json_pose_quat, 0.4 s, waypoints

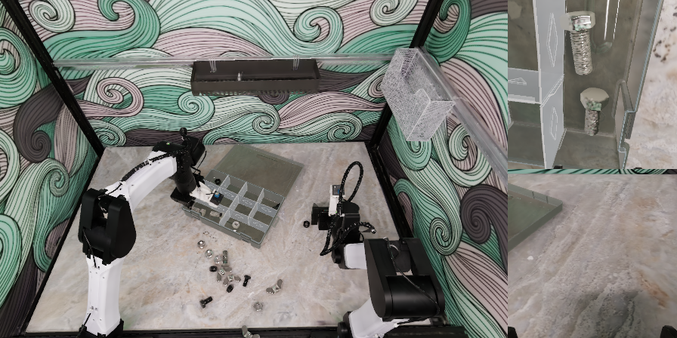R 387 -309 76, 90 -2 -44, -2 -100 1, 93. L 412 133 88, 8 -3 -100, -92 39 -8, 46. Camera -131 -66 881, 65 0 -76, -2 -100 -2
{"right": {"position": [0.387, -0.309, 0.076], "rotation": [0.008, 0.850, -0.005, 0.527], "gripper": 0.093}, "left": {"position": [0.412, 0.133, 0.088], "rotation": [0.024, -0.552, 0.833, -0.034], "gripper": 0.046}}

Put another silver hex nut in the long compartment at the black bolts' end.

{"left": {"position": [0.296, 0.084, 0.066], "rotation": [0.011, -0.673, 0.737, -0.057], "gripper": 0.048}}
